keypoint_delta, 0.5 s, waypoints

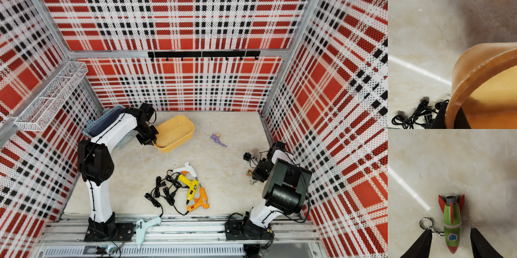R 329 843 386, -15 98 14, 64 -1 77, 48. L -221 746 521, 17 98 7, 80 -18 57, 5. Camera 881, 0 77 64, 100 0 0

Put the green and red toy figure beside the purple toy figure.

R500520504496499494503500500 L500500500496501497504499503
